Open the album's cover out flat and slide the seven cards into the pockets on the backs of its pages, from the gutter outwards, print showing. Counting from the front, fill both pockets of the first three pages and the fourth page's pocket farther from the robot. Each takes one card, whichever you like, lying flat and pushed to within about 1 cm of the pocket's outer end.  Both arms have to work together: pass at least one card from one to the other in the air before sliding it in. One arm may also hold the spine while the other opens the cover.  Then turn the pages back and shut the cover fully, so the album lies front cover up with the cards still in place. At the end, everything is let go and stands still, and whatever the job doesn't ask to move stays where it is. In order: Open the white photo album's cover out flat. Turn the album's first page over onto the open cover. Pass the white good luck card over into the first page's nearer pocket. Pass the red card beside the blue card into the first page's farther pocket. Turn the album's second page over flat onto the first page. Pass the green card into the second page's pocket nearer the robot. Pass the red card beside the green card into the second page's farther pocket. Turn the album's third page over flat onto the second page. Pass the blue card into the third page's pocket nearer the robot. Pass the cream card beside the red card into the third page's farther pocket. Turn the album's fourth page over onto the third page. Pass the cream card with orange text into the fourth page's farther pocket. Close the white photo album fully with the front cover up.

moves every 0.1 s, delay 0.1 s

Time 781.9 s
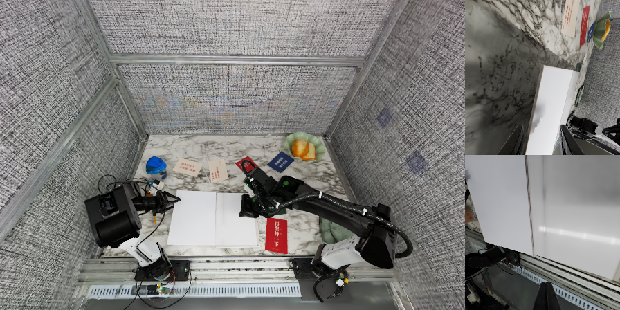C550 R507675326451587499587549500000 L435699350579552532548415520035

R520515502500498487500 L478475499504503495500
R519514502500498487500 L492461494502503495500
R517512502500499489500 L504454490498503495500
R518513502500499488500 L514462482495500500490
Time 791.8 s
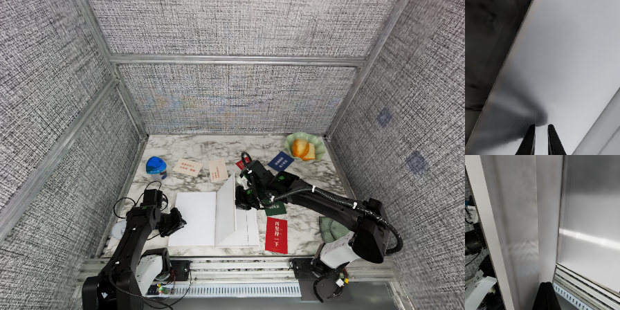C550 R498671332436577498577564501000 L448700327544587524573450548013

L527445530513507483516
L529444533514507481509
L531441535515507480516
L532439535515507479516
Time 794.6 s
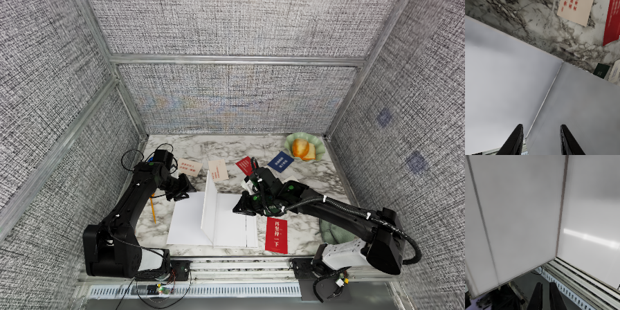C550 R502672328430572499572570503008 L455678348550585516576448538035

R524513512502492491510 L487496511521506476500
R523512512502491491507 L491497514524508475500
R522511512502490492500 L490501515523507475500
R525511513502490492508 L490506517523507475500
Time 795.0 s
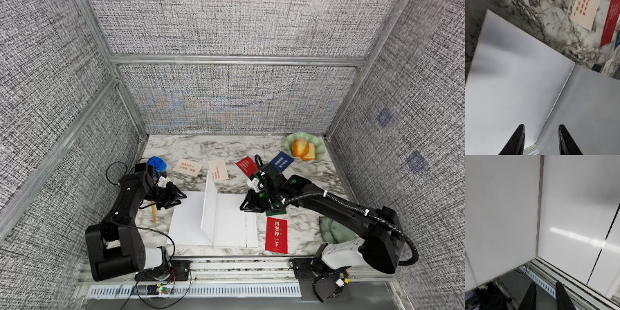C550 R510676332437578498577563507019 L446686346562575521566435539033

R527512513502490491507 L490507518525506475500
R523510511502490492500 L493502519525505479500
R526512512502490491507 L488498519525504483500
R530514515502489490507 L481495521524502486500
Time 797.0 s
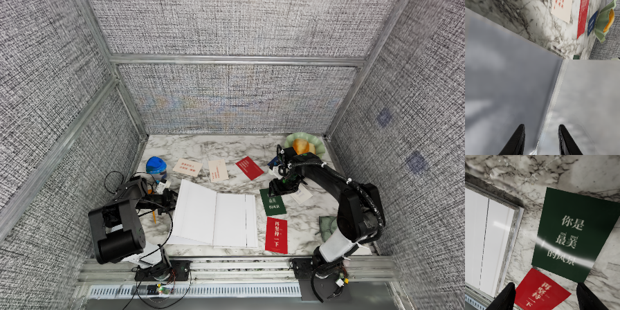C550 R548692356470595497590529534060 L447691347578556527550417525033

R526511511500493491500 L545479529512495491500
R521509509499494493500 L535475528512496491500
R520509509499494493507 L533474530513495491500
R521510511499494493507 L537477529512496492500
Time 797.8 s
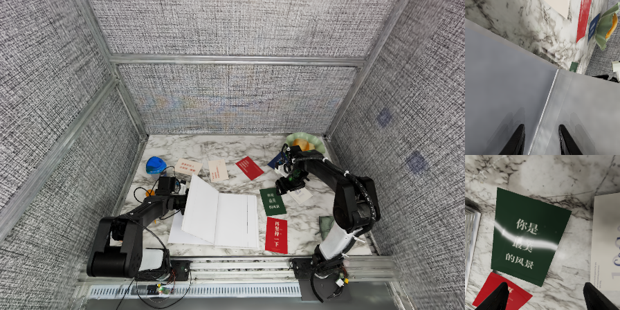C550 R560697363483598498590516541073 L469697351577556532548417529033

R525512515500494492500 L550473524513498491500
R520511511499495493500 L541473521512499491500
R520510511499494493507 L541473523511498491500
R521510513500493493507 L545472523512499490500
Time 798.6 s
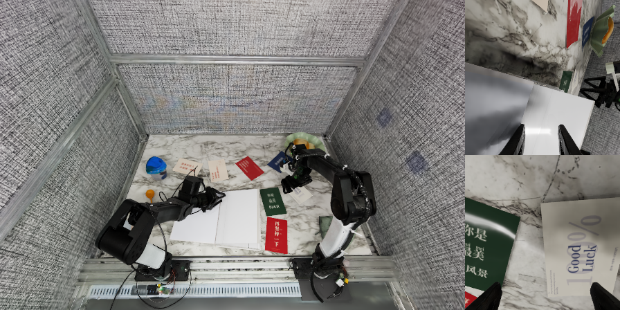C550 R572702370495600501588504547086 L489699356575554538547416527033

R515508509499495495500 L536472515508501490500
R514508507498496496500 L534472515508501491500
R511507506498496496500 L530472512507502491500
R509506505498497497500 L528472511507503491500
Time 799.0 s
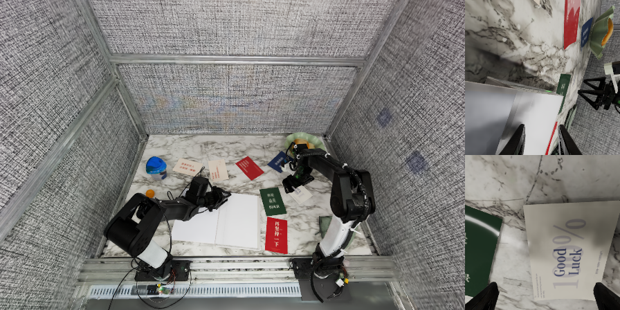C550 R575704373498600502587501550091 L496700358574554541546416527032

R508505504498497497500 L527473509507503490500
R508505504498497497500 L527473508507504490500
R508506504498497497500 L527473507506504491500
R507506503497498497500 L527474507506504491500
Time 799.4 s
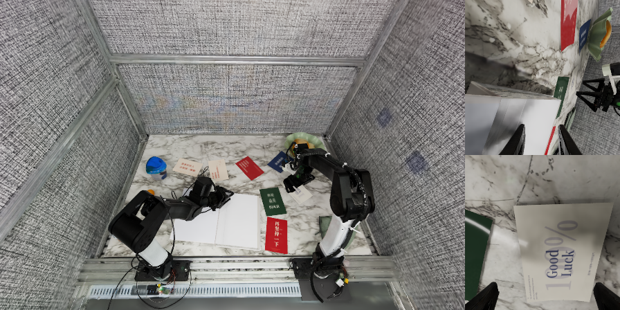C550 R577704374500600503586498551091 L498700359573553543546415527032

R506506502497498498500 L525474506505505491500
R505505502497498499500 L522474505505505491500
R504504501497498499500 L520474504505505491500
R503504500497499499500 L519473504505505491500
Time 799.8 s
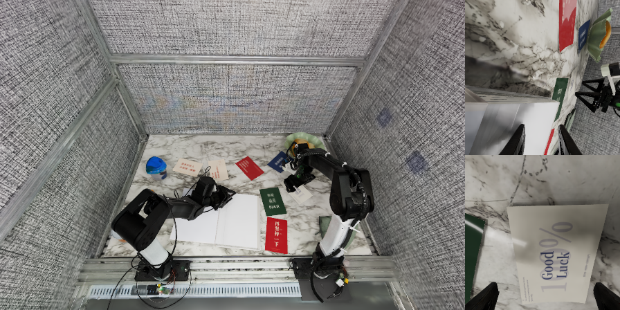C550 R578705375501600504585497552091 L500700360573553544546415527032

R502504500497499499500 L519474503505506491500
R502504500497499499500 L519474503505506491500
R502504499497499499500 L517474504506505492500
R502502497 L514477503505504492500
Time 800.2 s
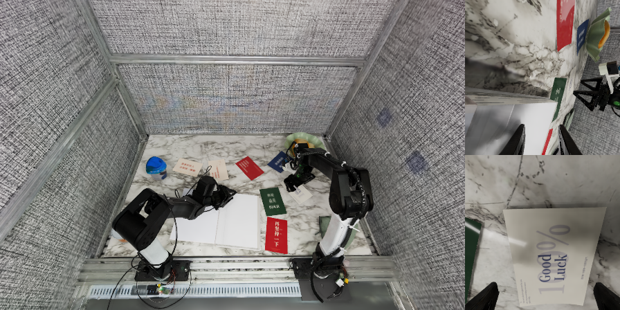C550 R578705375502600503585497552091 L502699361574552543545414527032

R501501496 L510483502504503494500
R501500497 L505489500503502496500
L503494500502502498500
L501496500
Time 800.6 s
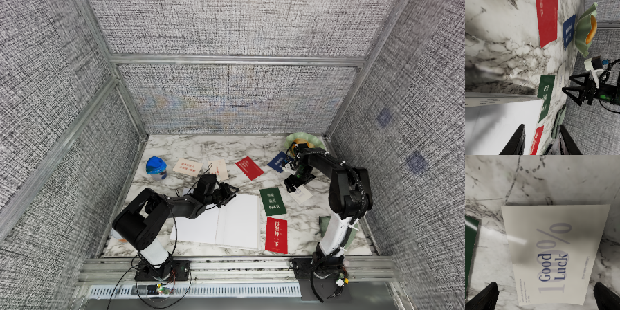C550 R579706375502600501585497553091 L505695361578546543540411522032

hold
hold
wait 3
R495493497500501500492 L485500495499500504491
R492485493500503500492 L471500488497500507491
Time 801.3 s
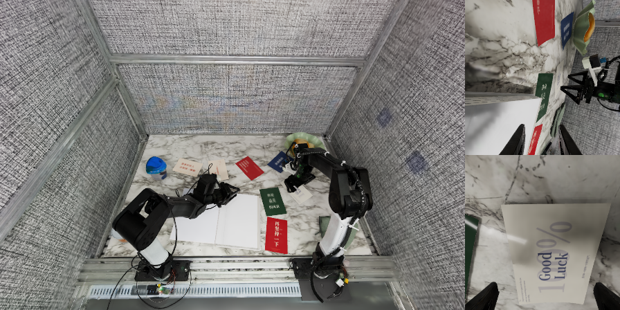C550 R579706375502600501585497553090 L505694361579545542540411522031

R488478490500504500495 L460501481496501510495
R490478492501504500500 L464509481494501510500
R485475490502505501485 L463521475491502512494
R483475488503507501485 L461527470488502514494
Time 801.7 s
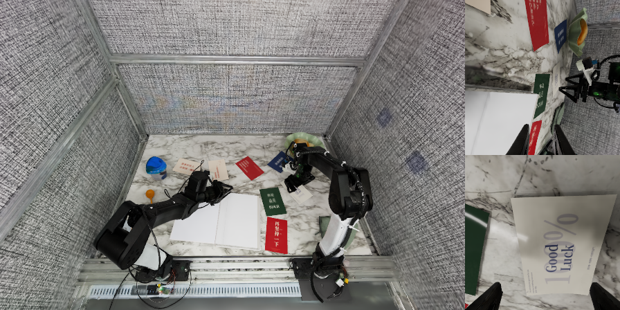C550 R577703372503600499586498551081 L497688360577547544543412519023

R480475484503508500492 L454525467488502515500
R484479487502507500500 L463520472490502512500
R483482484501508500484 L463522470489503512494
R483484481501510500484 L461525467487503513494
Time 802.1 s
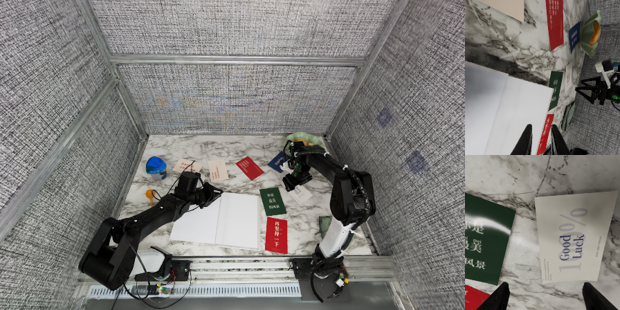C550 R572698369503600500589498546063 L485689355571557542552418523016

R480483479501511500490 L454523465487503514500
R484485482502509500500 L465520469489503511500
R484487480501509500484 L466518468488504511495
R483490477500510500484 L465516468488505511495
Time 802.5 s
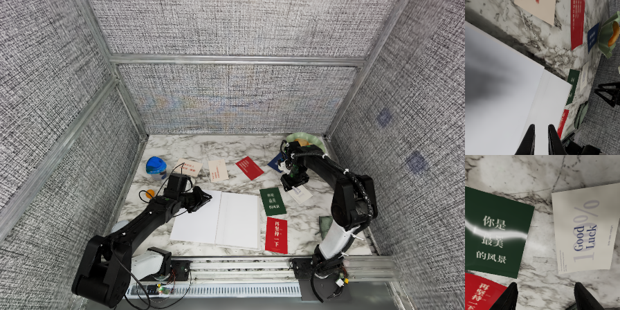C550 R567693366503600501592497540047 L473691349565566538560425527010

R479489474500511500491 L458512468489504511500
R483490478500509500500 L469508472491504509500
R481490476500511500484 L470510469490505509494
R477491472500513500484 L468512467489505510494
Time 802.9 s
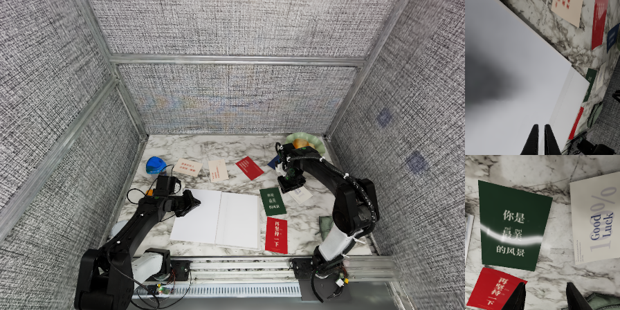C550 R561691361503600500594497534035 L463692345558573535567432531003

R475491470500513500491 L465511469489504511500
R472491467501514500485 L473518472491504508500
R472493466501517500485 L481527475492505506500
R476495469501516500492 L486529479493503504500
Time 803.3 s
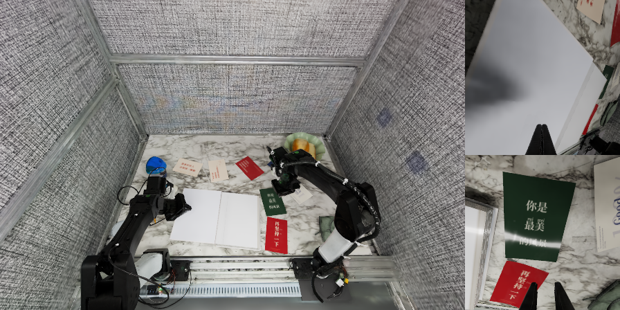C550 R551689352503600500597497525009 L452694340553579531573439532000

R475497469500516500500 L491535480492503503500
R475499469500517500500 L495536484493502502500
R477500471501516500500 L496533488495501501500
R476502470501517500492 L495530491496500501500
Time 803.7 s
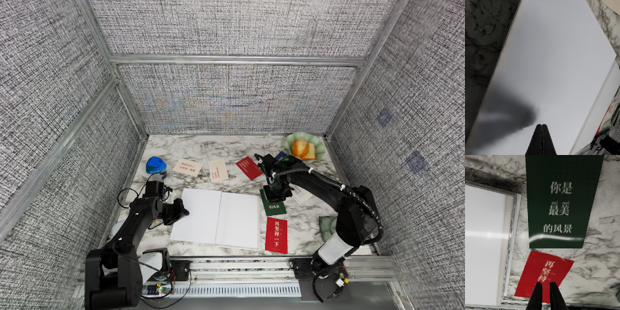C550 R543689345504600499599496516008 L451701337552581528574441532000

R475504470501518501492 L494528493496500501500
R479503475501516501500 L495525492496500501500
R481507479501515501500 L496521488495500501500
R482508483502514502500 L497516486494499501500
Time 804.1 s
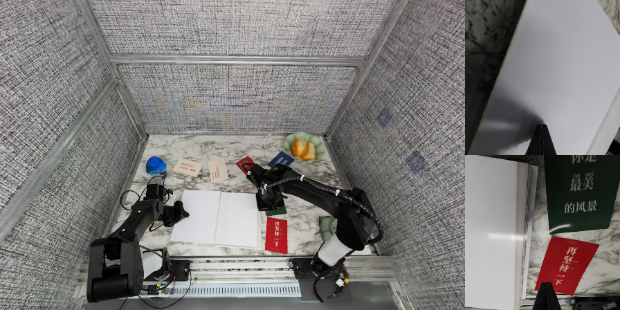C550 R535690337505600499600495504000 L450706338552581528575441532000

R483511484501512501500 L497515485493499501500
R486510487501510501500 L497515484492499501500
R490512491500508501500 L497515483492499501500
R493514493500505501500 L497516482491499502500
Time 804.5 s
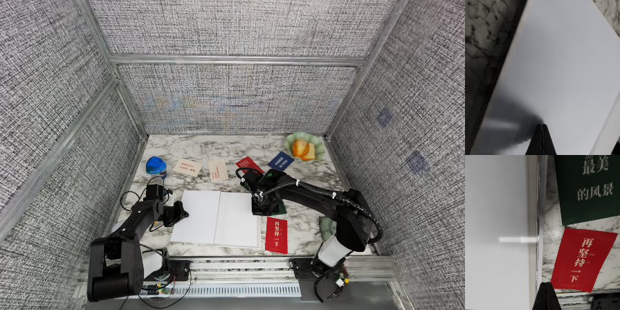C550 R530692333504600500600496495000 L449707338551581529575441531000

R494515493500503500500 L498516482491499502500
R493514494 L497516481491499502500
R493513494 L497517481491499502500
R494512495 L497517480490499502500
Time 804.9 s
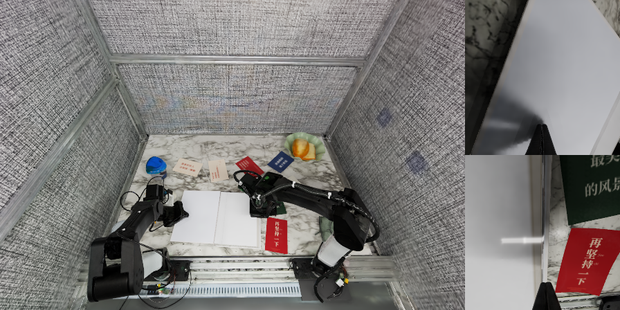C550 R529695332504600500600496493000 L449707338551581529575441531000

R495512494 L497517480490499502500
R496510495 L497517480490499502500
R498508495 L497517480490499502500
R499506495 L497516480490499502500
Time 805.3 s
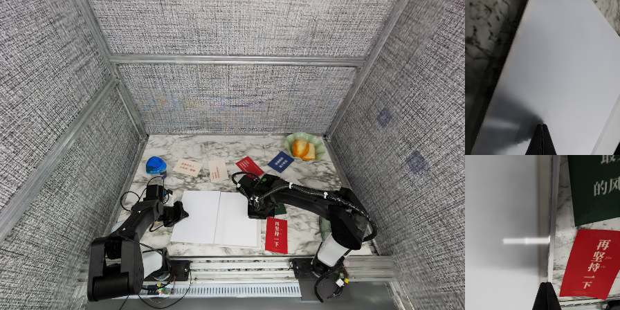C550 R527697332504600500600496492000 L449707338551581529575442531000

R500506495 L497516480490499502500
R500505495 L498514482491499501500
R500505495 L499509487493499501500
R500504495 L500507489494499500500
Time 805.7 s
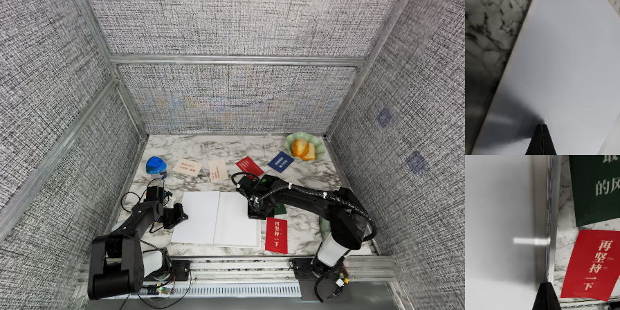C550 R527698332504600500600496492000 L448709337550582527575443533000

R500502497 L501506489495500500500
L501506489495500500500
L501506489495500500500
L501506489495500500500
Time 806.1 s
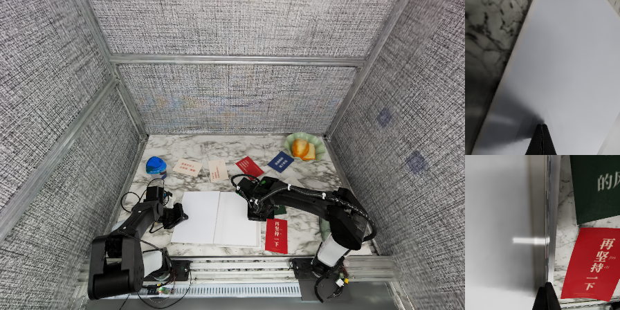C550 R527699331505600500600495491000 L448709337550582527575443533000

L501506489495500500500
L501506489495500500500
L501506489495500500500
L501506489495500500500
L501506489495500501500
R497501500 L500506490495500501500
R495503501 L498507491495499501500
R491503501 L498507491495499501500
R488504502 L499507491495500501500
R488504502 L499506491496500502500
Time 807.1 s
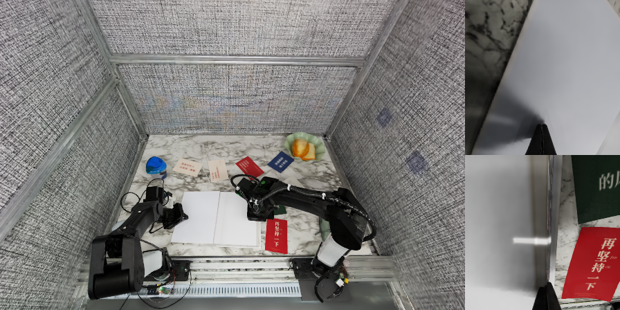C550 R527699330505600500600495491000 L448709337551582527575443533000

R488501504 L499506491496500502500
R488499505501500503500 L499507491496500502500
R488498505501500503500 L498507491496500502500
R488498505501500503500 L498507491496500502500
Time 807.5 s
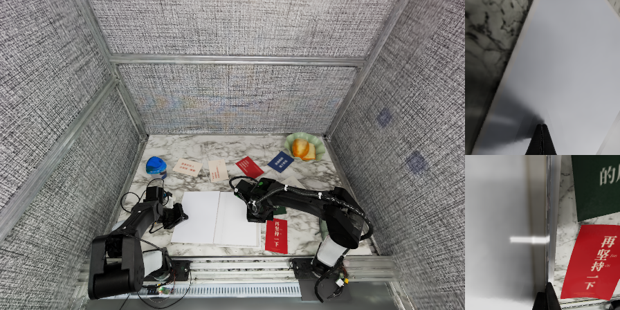C550 R527700329507600498599492491000 L448709337551582527575443534000

R488497505501500504500 L499507491496500502500
R488496506502499504500 L499506491496500502500
R488496506502499504500 L498507491496500502500
R488495506502499504500 L499507491495500502500
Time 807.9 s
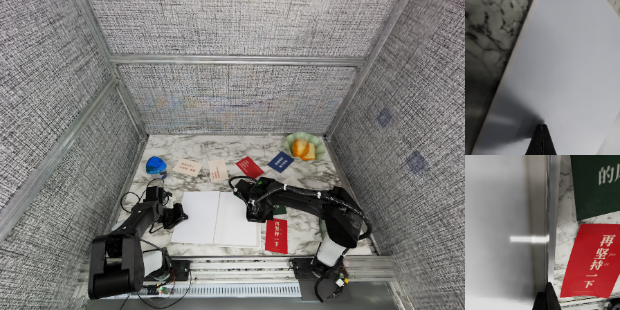C550 R527700329509600497599491491000 L448709337551582527575443533000

R488494506502499504500 L499507491495500502500
R487487506503499507500 L499506491496500502500
R485481506503500509500 L498506491496499502500
R481470506504500517500 L498507491495499502500
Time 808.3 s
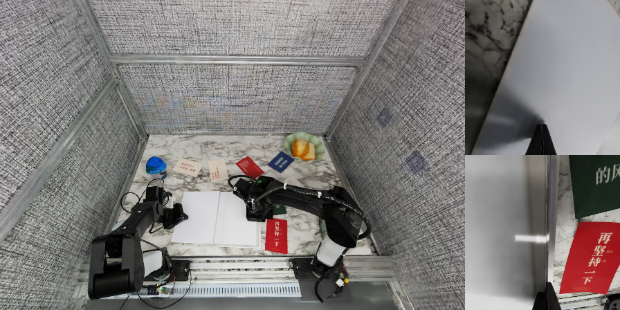C550 R527698329509600497599491492000 L448709337551582527575443533000

R476458507505499525500 L499507491495500502500
R470453507505499532500 L499507491495500502500
R466454508505499534500 L499506491495500502500
R464463507504498532500 L499492494495499502518
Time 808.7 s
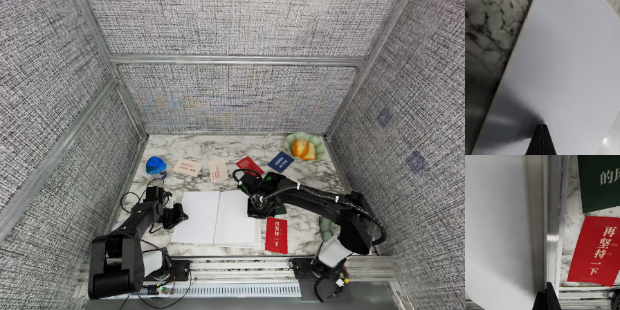C550 R524688330492600500599508490000 L448709337551582527575443533000

R465470507503498529500 L499477497495499502518
R470476506503498524500 L499468499496499502514
R476479504502499522500 L505459507500500499514
R478480503502499521500 L511450517505502495513
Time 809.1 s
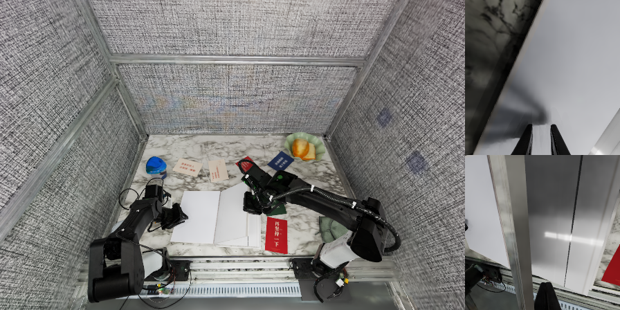C550 R513679331465594503593535493000 L447706334548585521576447538021

R482483502501500519500 L514451520506502493507
R480484503502501519500 L519450523508503489512
R478484504502501519500 L524449525509504486512
R478485505502501519500 L527449526509505485506
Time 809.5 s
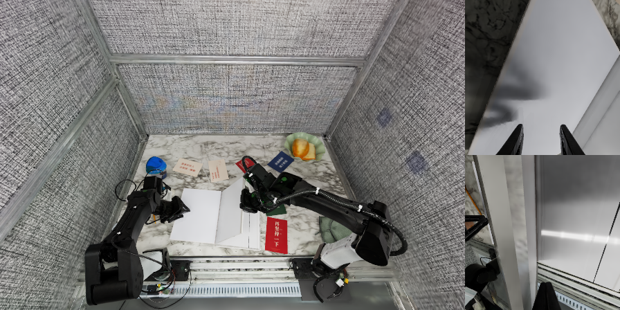C550 R505675331448585503585552494000 L449695337551583520575445536039

R484487505502501514500 L529446528510505483511
R492491504502501509500 L530444528511505483511
R499494503501501505500 L530444527511505483506
R503497502501501503500 L530443527511505482512
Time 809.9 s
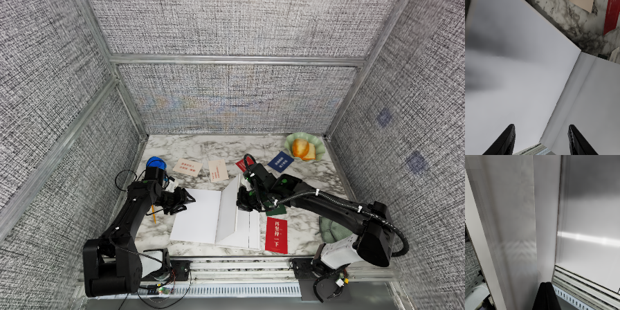C550 R500672332438578504578562493000 L455685342560577521571436531052

R504498501 L530443526511505482512
R505499501 L529444524510505482506
R504499500 L524453519510504485500
R503499500 L521456517509504486511
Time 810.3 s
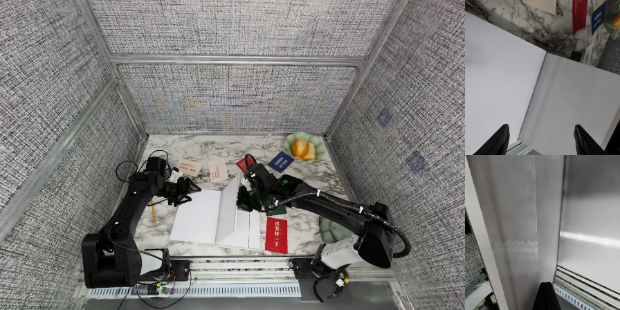C550 R500671332436577504577564494000 L462674348570568522563427525064

L520459516509503488511
L520458517510504488507
L518460516510504489500
L516462516510503489500
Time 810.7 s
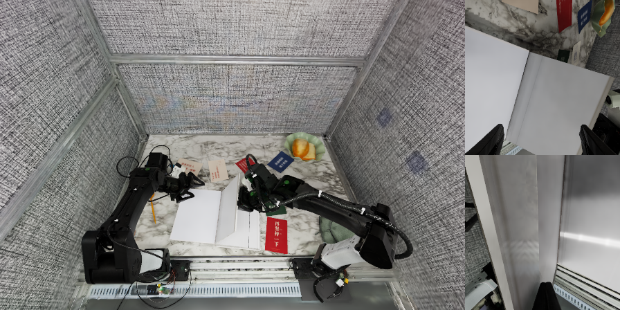C550 R501671332436577505577564494000 L465669350574564521560423523075

L515464515510503490500
L515465513510503490500
L515465514510503491500
L514464514511503491500
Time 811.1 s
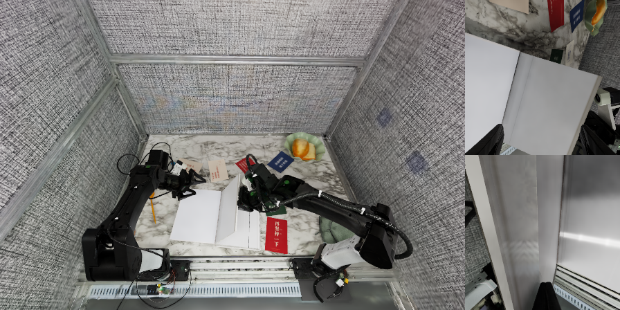C550 R501671332436577505577564493000 L466667351576562521557422523075

L514465514511503491500
L512468513511503492500
L511471512510503492500
L510472511510503493500
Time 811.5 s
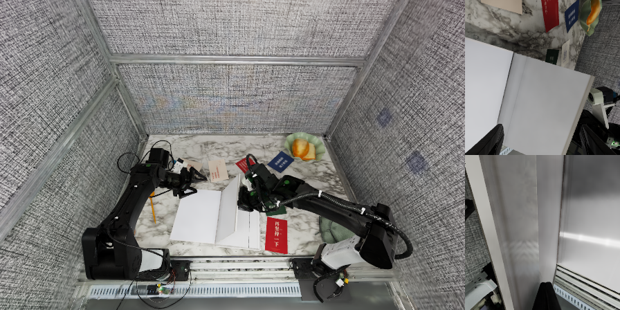C550 R501671332436577505577564493000 L467665352577560521556420523075

L510472511510503493500
L509471510510503493500
L509471510510503493500
L508476508509502494500
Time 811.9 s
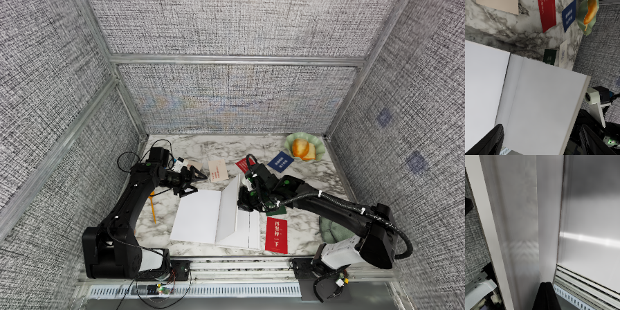C550 R501671332436577505577564493000 L468662354579557522554418519075

L506485505506502496500
L503493502503501498500
L501496501
L500498500
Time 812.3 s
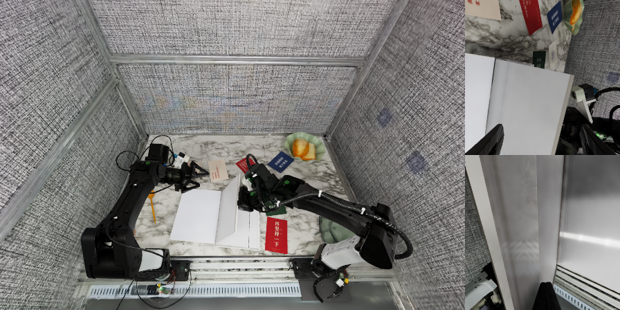C550 R501671332436577505577564493000 L470659355581553523551415515075

hold
hold
R487501493501500505500
R473500485501500511500
R469499484501500513500
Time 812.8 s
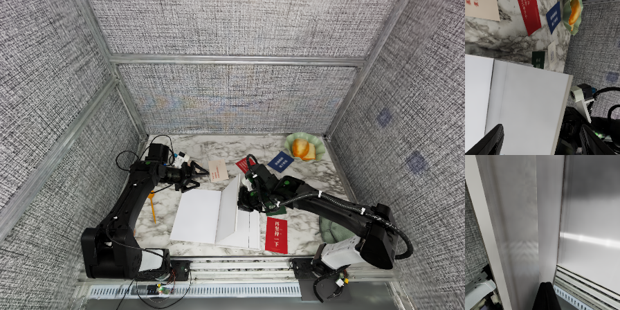C550 R499673331435575505575566494000 L470659355582553523551415514075

R460496487501501514500
R458493494502502514500
R458495497502503513500
R462502499500503510500
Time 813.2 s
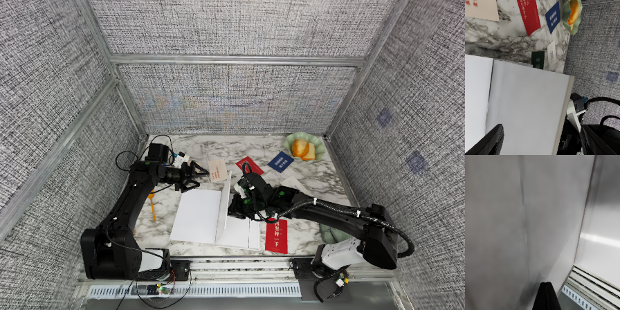C550 R491672326427568504568574496000 L470658355582553523551415514075

R469506501499503507500
R473505502500503506500
R477503501500503505500
R480503500500502504500
